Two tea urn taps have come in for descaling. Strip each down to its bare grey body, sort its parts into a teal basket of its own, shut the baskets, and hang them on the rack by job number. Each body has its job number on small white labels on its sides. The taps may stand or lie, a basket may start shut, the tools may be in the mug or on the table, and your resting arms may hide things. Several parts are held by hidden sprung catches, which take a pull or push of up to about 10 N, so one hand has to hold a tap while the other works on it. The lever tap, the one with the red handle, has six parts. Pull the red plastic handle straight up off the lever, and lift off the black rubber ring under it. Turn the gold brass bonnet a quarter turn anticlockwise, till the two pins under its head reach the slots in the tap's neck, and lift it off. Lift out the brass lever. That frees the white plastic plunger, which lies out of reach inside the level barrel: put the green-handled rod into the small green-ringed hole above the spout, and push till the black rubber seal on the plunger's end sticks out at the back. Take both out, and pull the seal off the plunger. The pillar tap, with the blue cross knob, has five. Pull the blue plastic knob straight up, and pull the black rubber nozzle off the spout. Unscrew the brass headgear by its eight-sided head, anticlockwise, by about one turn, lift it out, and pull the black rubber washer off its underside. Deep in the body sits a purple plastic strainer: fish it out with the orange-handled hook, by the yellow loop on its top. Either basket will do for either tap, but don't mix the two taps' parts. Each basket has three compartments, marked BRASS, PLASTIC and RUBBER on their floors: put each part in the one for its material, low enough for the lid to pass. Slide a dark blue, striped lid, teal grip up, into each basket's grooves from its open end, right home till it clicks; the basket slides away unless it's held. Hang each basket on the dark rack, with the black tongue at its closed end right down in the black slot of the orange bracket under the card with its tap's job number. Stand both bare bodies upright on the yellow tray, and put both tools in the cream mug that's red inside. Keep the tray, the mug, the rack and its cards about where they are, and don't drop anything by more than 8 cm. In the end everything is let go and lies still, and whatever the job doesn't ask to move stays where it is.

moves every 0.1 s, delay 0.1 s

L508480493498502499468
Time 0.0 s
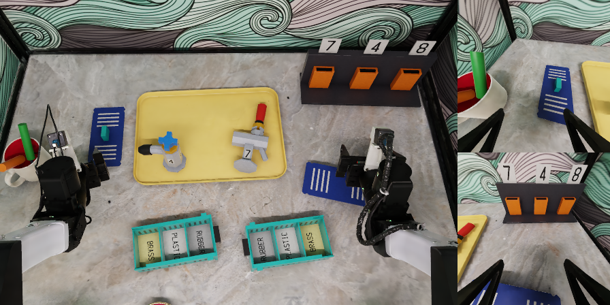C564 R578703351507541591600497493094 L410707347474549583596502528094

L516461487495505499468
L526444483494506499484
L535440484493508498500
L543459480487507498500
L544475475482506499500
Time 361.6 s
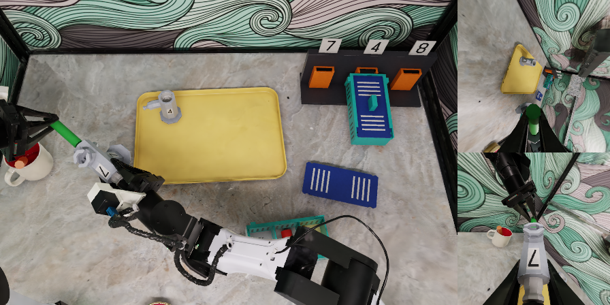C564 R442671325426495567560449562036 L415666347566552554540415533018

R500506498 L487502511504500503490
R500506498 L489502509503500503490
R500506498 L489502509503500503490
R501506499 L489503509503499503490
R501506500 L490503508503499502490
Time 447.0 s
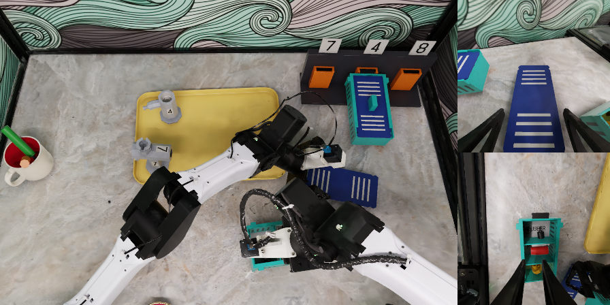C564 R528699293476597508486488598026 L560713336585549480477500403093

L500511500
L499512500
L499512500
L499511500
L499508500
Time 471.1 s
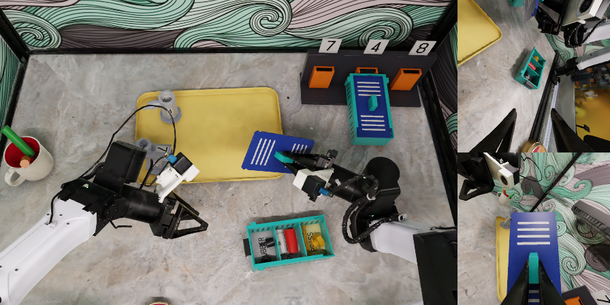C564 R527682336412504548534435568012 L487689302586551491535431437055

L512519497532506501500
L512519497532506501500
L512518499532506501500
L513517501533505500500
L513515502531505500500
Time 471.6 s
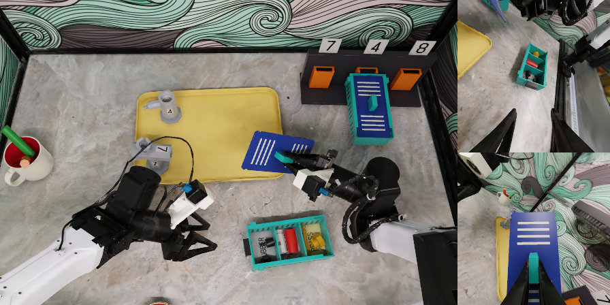C564 R527682336412504548534435568012 L492697297584554498526456414055

L511512503529504500500
L510508506526502499500
L506505508519500499500
L505505507516500499500
L505505506515500500500
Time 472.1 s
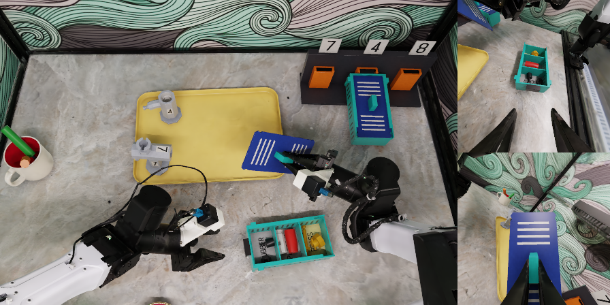C564 R527682336412504548534435568012 L496701295584553505519479404055

L505509502515501500500
L504512501514501501500
L504513501513500501500
L503509503511499500500
L502506504509499500500
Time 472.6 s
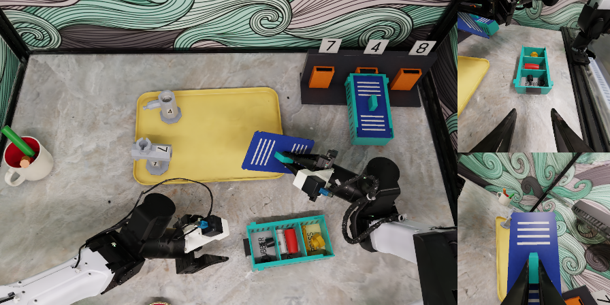C564 R527682336412504548534435568012 L498703294585552509515492401055

L500504506506498500500
L499504505505498500500
L499504504504498500500
L499505504503497501500
L499505502502498501500
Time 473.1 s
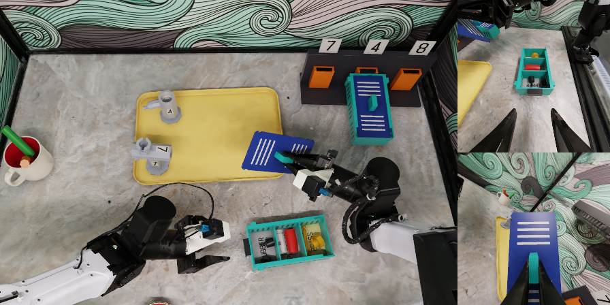C564 R527682336412504548534435568012 L499703295585551511515497401055

L499503501
hold
hold
hold
hold
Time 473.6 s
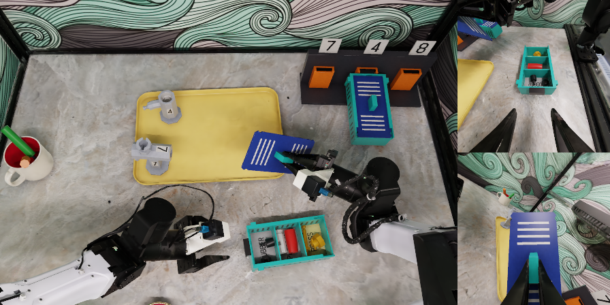C564 R527682336412504548534435568012 L498704296584552514516499401055

hold
L508508498500501499500
L515515497500503498500
L520520499
L519514503
L519505506502499496500
L515496507502498496500
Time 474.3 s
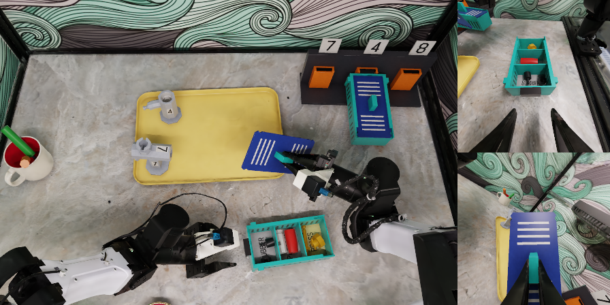C564 R527682336412504548534435568012 L503713293584554509512498401055

L514495508502498496500
L513495509502498496500
L514497508501498497500
L514497508501498497500
L514495508501499497500
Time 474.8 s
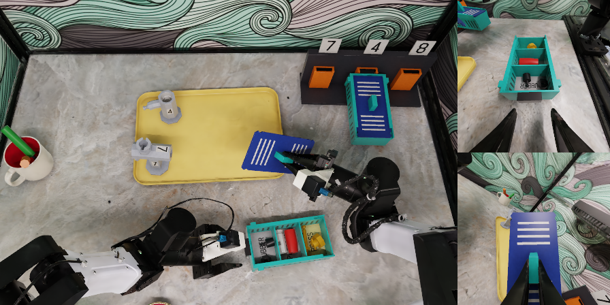C564 R527682336412504548534435568012 L506715294584553510512499401055

L514496508501499497500
L513496508500498497500
L510495506500498497500
L508493506500498497500
L507492507500499497500
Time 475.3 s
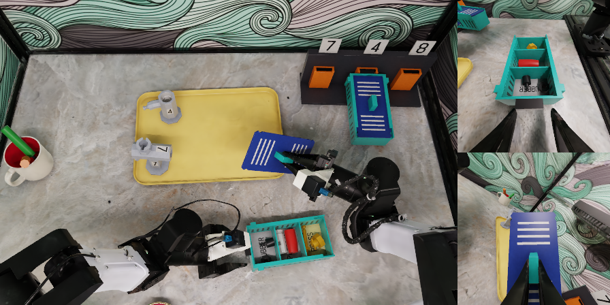C564 R527682336412504548534435568012 L508717294584553510513499401055

L506493506
L506494506
L504495504
L502497502
hold
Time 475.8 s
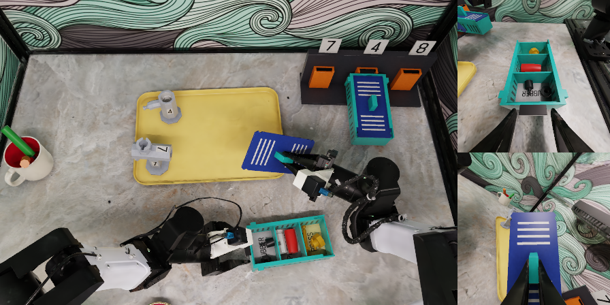C564 R527682336412504548534435568012 L510715296585551511513500401055

hold
hold
hold
hold
L500500499500500500460
L500500500500500500460
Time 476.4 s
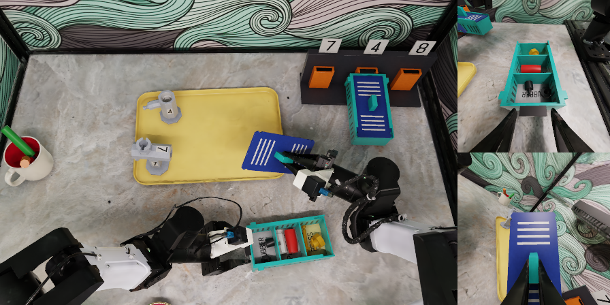C564 R527682336412504548534435568012 L510715296586551511513499401046

L500500500500500500464
L500500500500500500465
L500500500500500500465
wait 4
R514504498494500495490 L500486500
R529508496488499491490 L499472500
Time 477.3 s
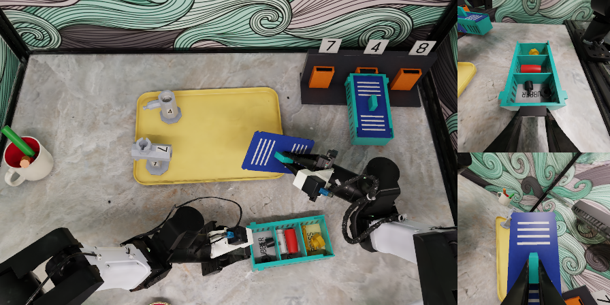C564 R527682336412505547533435568012 L510715296586551511513499401036

R537510491484498488490 L486465500500501500490
R535514486481496487490 L475462501502503499490
R523520482480494489490 L477465503503504497490
R520526475477493490490 L471476500503507497490
R520526469476493490490 L467485494503510497490
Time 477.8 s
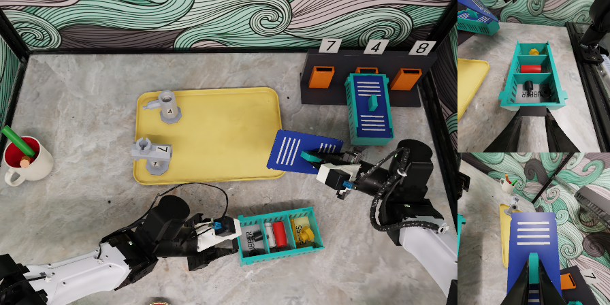C564 R541682335416523549526438574012 L502706297584554512516497401036

R518520470479494492490 L469489492502510497490
R516516465480494493490 L467494490503511496490
R516516461479494492490 L467498488503513496490
R514514464480495493490 L470499486503513495490
R515515460479495491490 L472507486503513495490
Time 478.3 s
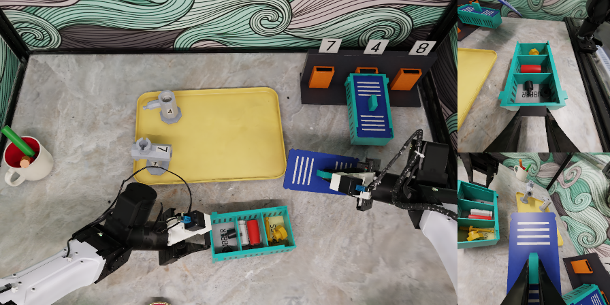C564 R550688327419543539516451586012 L487707299583556509514496401036

R515519454477496489490 L476514485503514494490
R511516462480497492490 L486510484503513494490
R508517458479497491490 L495512484502511494490
R507517456478497490490 L502511485502509494490
R504520451476497488490 L503509485500507495490
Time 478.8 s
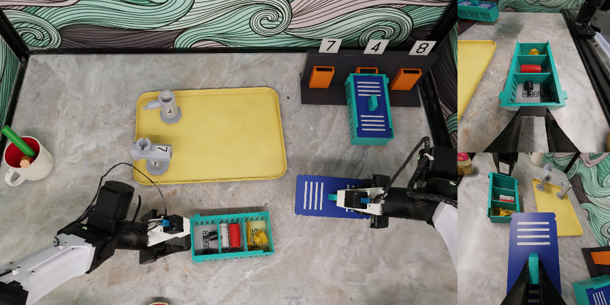C564 R556694316426561528507466594012 L478713299583555506507499400036

R500522449474498487490 L501506487499505496490
R497519458478498491490 L499503488499504498490
R492520460478499492490 L499503488499504498490
R489519465478500493490 L500502488498504498490
R487518466478501493490 L500503488498504499490
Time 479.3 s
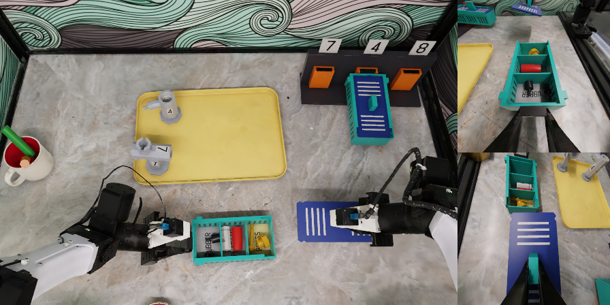C564 R556700305436576515499480598012 L479714298585553504505500400036

R490514471480502495490 L500502489498503499490
R493513476484503497490 L499501492498502499490
R493513480486503498490 L500501494
R492512483488503499490 L500500497
R492510486490502500490
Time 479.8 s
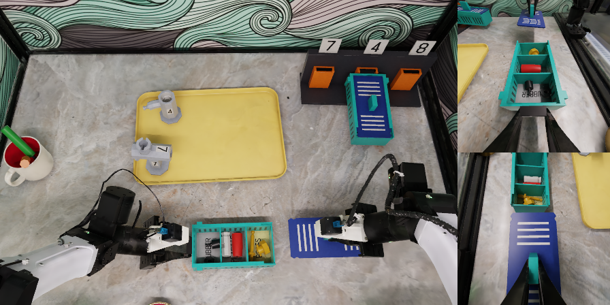C564 R553705299442581505497492600012 L479715296586552501502499400036

R493510488491502500490
R494510488491502500490
R493509488491502500490
R495507488491502500490
R497505488492502500490
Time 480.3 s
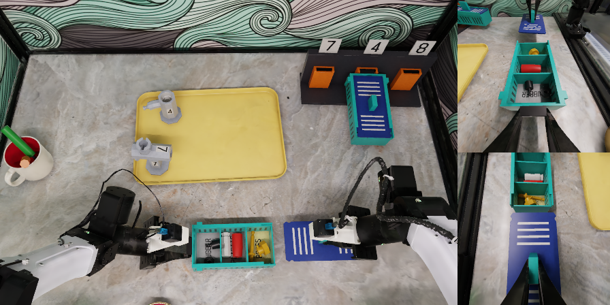C564 R551707298443582504498494600012 L479715296586552501502499400036

R498504489492502501490
R498504488492501501490
R498503488492501501490
R498503487492501501490
R498503489493500501490
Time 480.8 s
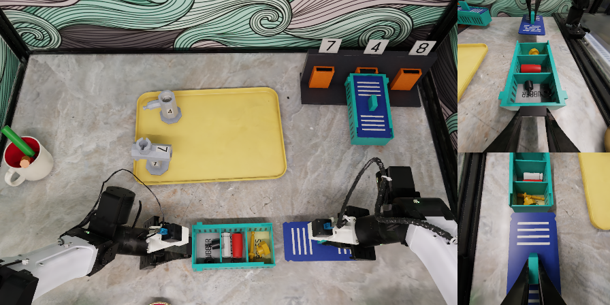C564 R551708298443582504499495600012 L479715296586551501502499400036

R498502490494500501490
R498501493495500501490
R499500495497500501490
R499500498
hold
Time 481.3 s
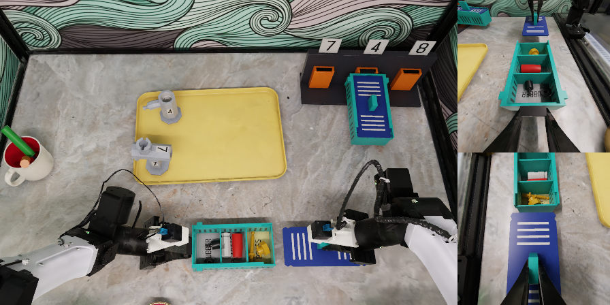C564 R550709295443582499500500600012 L479715296586551501502499400036

hold
hold
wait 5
R496500504
R493501506500498500490
R490502510
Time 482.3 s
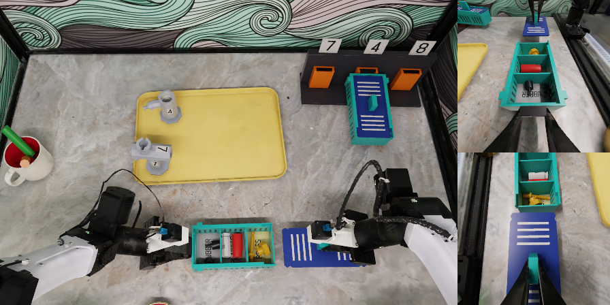C564 R550709295443582498499502600012 L479715296586551501502498400036

R489502513502498499490
R493499515504500499490
R497497514504501499490
R500496512504502499490
R500496510503501499490
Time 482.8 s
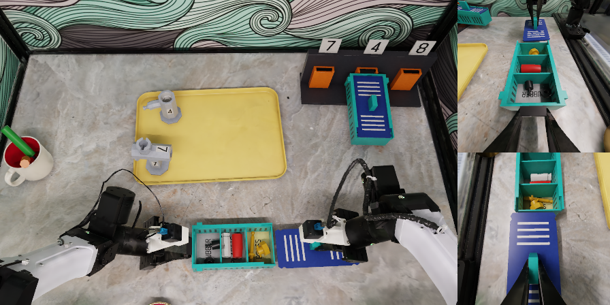C564 R547710296443582495496503600012 L479715296586551501502498400036

R497496509503501499490
R494497509503501499490
R492498507
R492498506
R494498506
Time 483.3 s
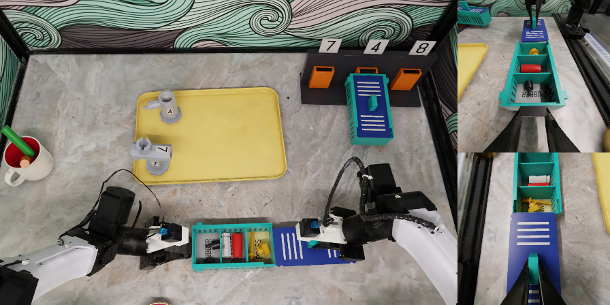C564 R546710297444582495496503600012 L479715296586551501502499400036

R491498506
R489500505
R489500505
R487501505501502503490
R485503505501502504490
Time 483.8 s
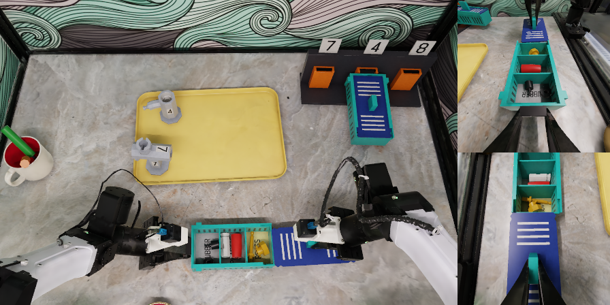C564 R545710297446584496495502600012 L479715296586552501502499400036

R485503505501502504490
R486503504500502504490 L502500500
R487502504500503504490 L503499500
R487502504500503504490 L503499500
R487502504500503504490 L503499500
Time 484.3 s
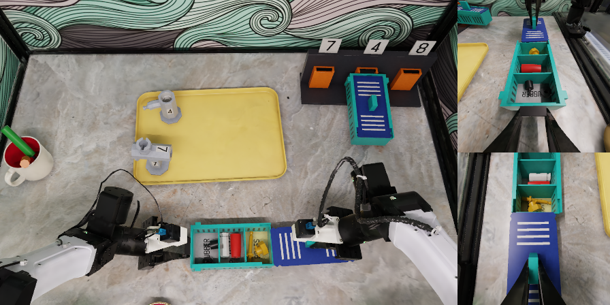C564 R544710297446584496495501600012 L478715296586552502502499400036

R487502504500503504490 L503499500
R488502504500503505490 L504499500
R488502504500502505490 L504499500
R488502504500502505490 L504499500
R493501504500502505490 L504499500
R497500505500503504490 L504499500
R500499505500502504490 L504499500
R500499505500502504490 L504499500
R502498504500502504490 L504499500
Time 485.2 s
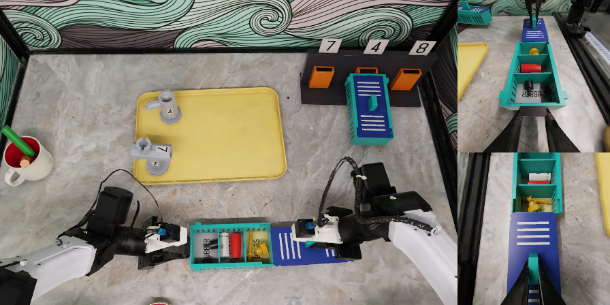C564 R544710297446584496495502600012 L478715296585552502502499400036

R504497504501502503490 L503499500
R506496504501501503490 L503500500
R507496504 L500500502
R507496504 L499500504
R504496503 L499500503
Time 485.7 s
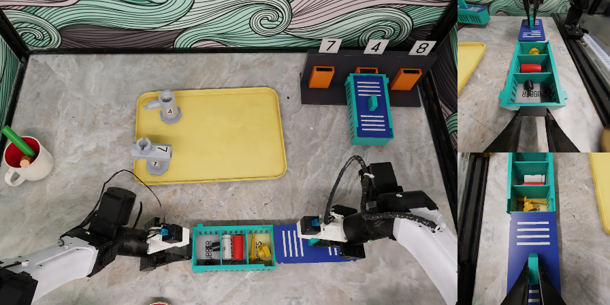C564 R546710298443582497497502600012 L479715295586552500502497400036

R502496502 L499500503
R501497502 L499500503
R501497502 L500500502
R501497503
R501497502
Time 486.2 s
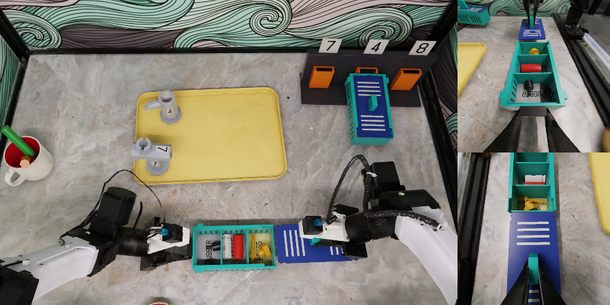C564 R547710298443582497497501600012 L479715295586552500502498400036

R501498502
hold
hold
hold
hold
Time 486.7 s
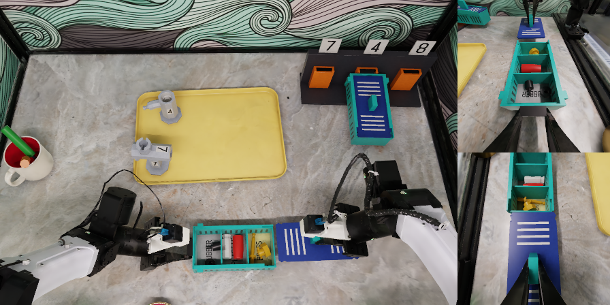C564 R547709299443582497496501600012 L479715295586552500502498400036

R499501497500501499490
R499501495500502498490
R499501495
R500502495
R500504495
R500505494
R497504495
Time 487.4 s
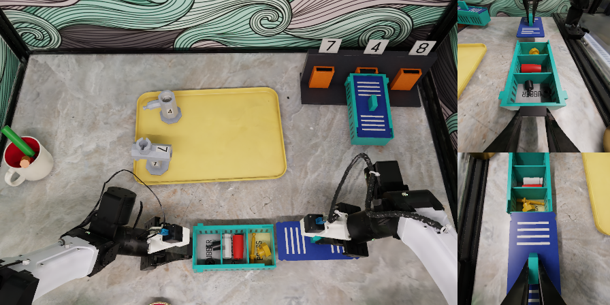C564 R547708299443582499498500600012 L479715295586551500501498400036

R494504495
R492503497
R492503499
R496504500
R496505500
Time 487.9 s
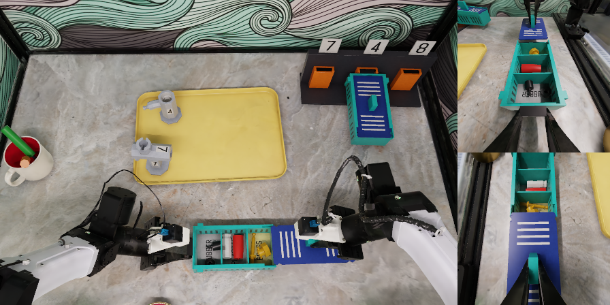C564 R544709297443582497497502600012 L479715295586551500501498400036

R496505501
R496505501
R496505502501501499490
R496506501
R497506501
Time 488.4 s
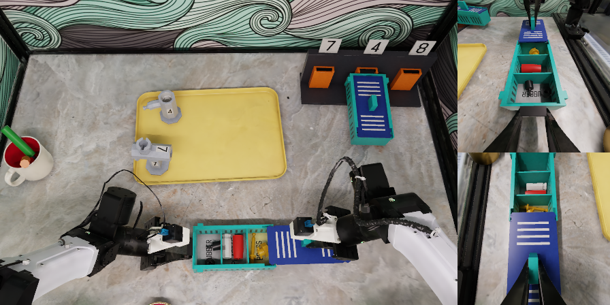C564 R542709297442582497498502600012 L479715295586551500501498400036

R498505500
R500505501
R500505500
R500505500
R500504500
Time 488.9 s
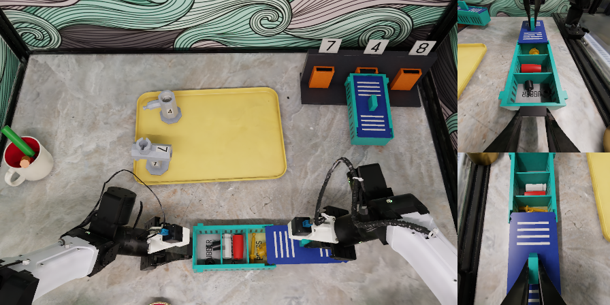C564 R541710297442582497498502600012 L479715295586552500501498400036

R501504500
R502503501
R502502501
R502501501
hold
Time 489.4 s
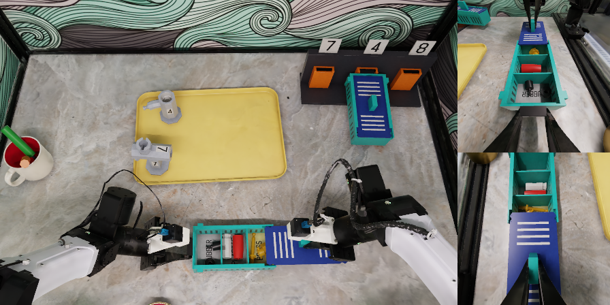C564 R541710297443582497498502600012 L479715295586552500501498400036

hold
hold
hold
R495501500500500501490
R490502500501500502490
R486502500501499503490
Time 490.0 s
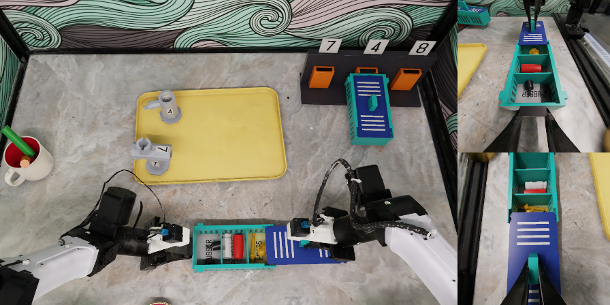C564 R541711297443582498498501600012 L479715295586552501502499400036

R484502500501500504490
R481501500500501504490
R477501501500501503490
R474500501
R473500501
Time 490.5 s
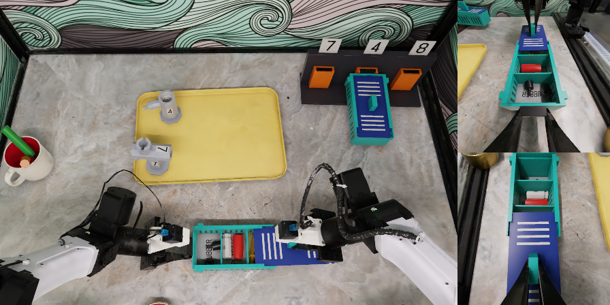C564 R534711297441581498496500600012 L479715295586552501501499400036

R470500501
R467500501
R464499502
R464499503
R462499503499502500490
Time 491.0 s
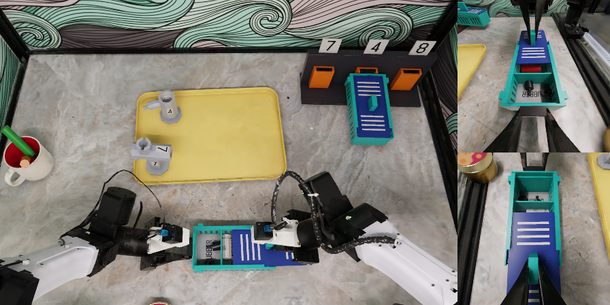C564 R522711296441581498497500600012 L479715295586551500501499400036

R462499503
R461499502500501499490
R462499503
R467495504501501502490 L501499500500501500490
R473491505503500505490 L502497499501502499490
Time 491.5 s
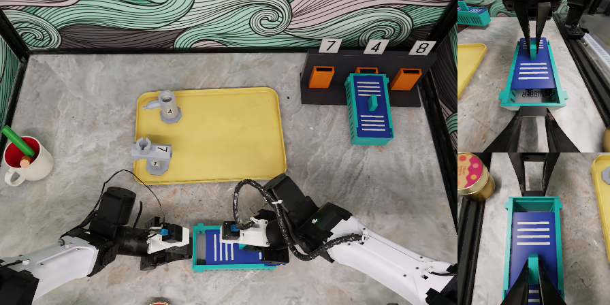C564 R508711296442582497497501600012 L479715295586551500501498400036

R476487506504498508490 L503496499
R473483507505497510490 L504495499501503498490
R467479508506496513490 L504494499501503497490
R461475510507495516490 L505493499501503496490
R464475510507495516490 L505493499501503496490
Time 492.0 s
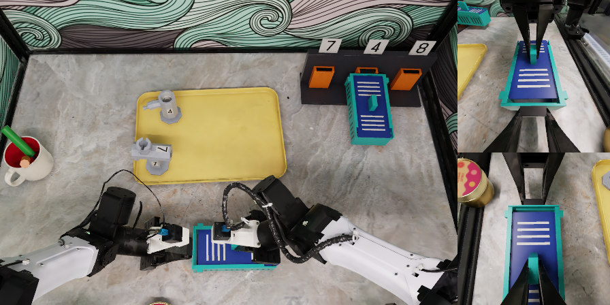C564 R504711296442581498497501600012 L479715295586551501501499400036

R470476510506495514490 L505493499501503496490
R477480508505496511490 L504494499501503497490
R482484507504497508490 L503495500501502498490
R486488506504497506490 L502496500
R489491505503498505490 L501497500500501499490
R492493505502498503490 L501498500
R492493505502498503490 L501498500
R494495504502499502490 L500498500
R496496504501499501490 L500499501500500500490
R498498503501500500490
R501500503500500499490 L500500500
R501501502
R501501502 L499500501500500500520
R501501502 L499500500500500500520
R501501502 L500500500500500501518
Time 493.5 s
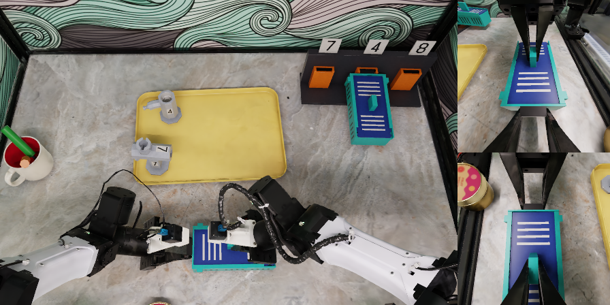C564 R503711296442581498498501600012 L479714295586551500501499400045

L499503501
L498503501
L497503502
L498503502
L498503501
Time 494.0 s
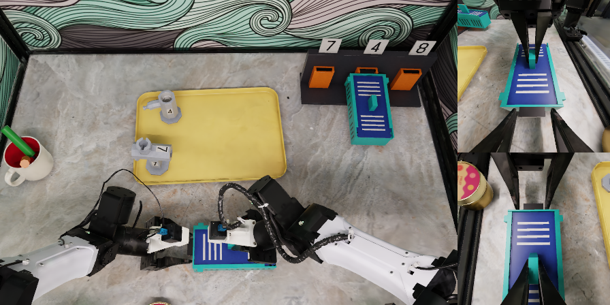C564 R503711296442582498498501600012 L480714295587550500501498400054

L498503501
L498503501
L498503501
L498503500
L499503499
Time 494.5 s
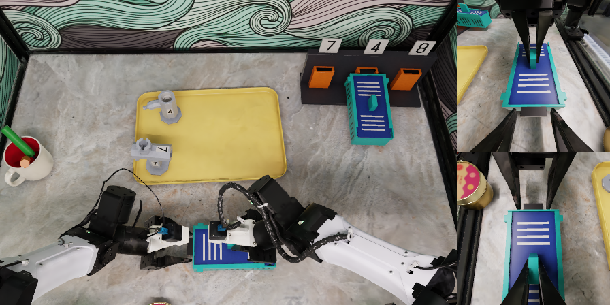C564 R503711296442582498497501600012 L479714296586551501501499400054

L499502499
hold
hold
hold
L491488499
L483476499
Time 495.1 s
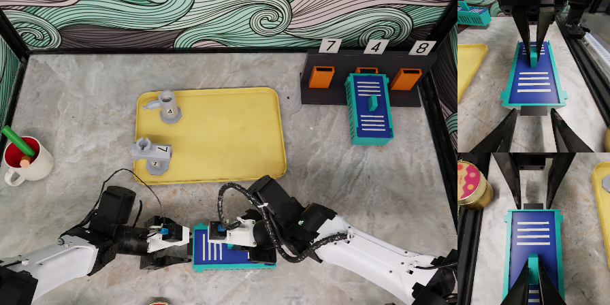C564 R503711296442582498497501600012 L479714296585552501501499400054

L485476499
L484474494497502498500
L481475487494504499500
L485480487493503498500
R500485500 L493485488495504497500
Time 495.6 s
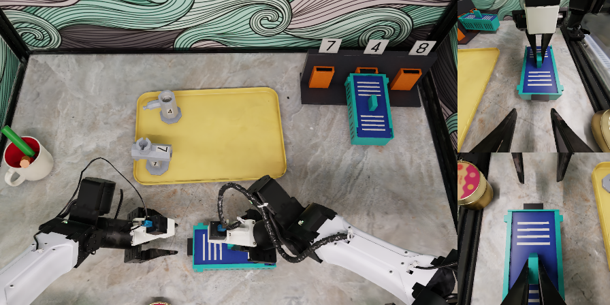C564 R503711296442582498497501600012 L471704299584553505504503400054

R500471500 L500496485494504497500
R505461508500505499490 L502499488494503497500
R510454517502510501490 L503498492496502497500
R517453529504517503490 L503497494497502497500
R521455538506522504490 L502497496497501497500
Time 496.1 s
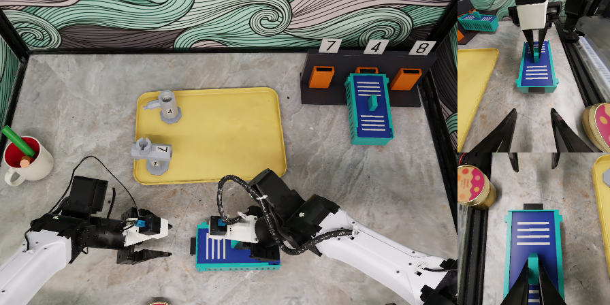C564 R505706297446584496501505600012 L470702297585553502503500400054

R516462534506519504490 L502498497498501498500
R516467535506520503490
R517468539506521504490
R514468536507518504490
R516467541508520505490
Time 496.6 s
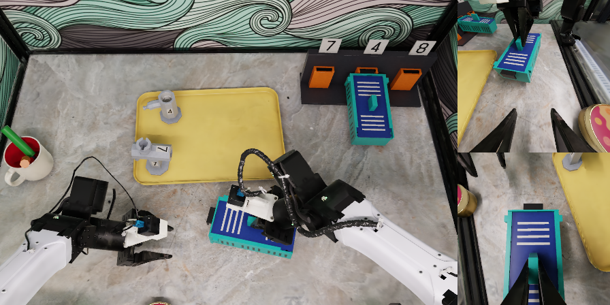C564 R514702307449586508525507597012 L470702295586551500502498400054

R517467543509521504490
R515469538509519504490
R517470542509520504490
R519472544509521504490
R516472541509519504490
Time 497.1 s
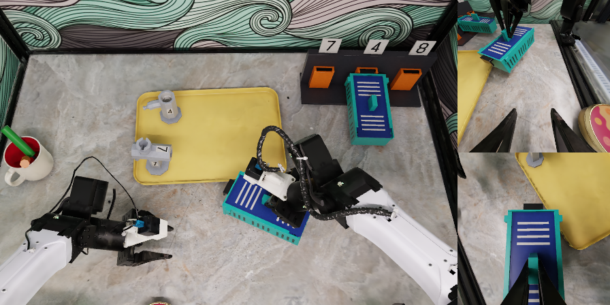C564 R522699318453586519546506588012 L471702295586551500502498400054

R518474545509520503490
R519475547509521502490
R517475544509519502490
R520475547510521502490
R521474549511522502490
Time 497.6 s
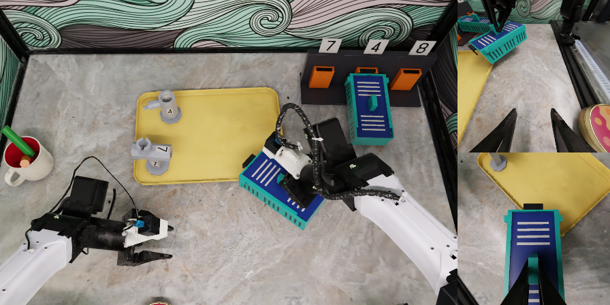C564 R530699328460587528565506576012 L471702295586551500501498400054

R518474545511519503490
R520473549512521502490
R522472552512523502490
R519472549513520502490
R522472552513522501490
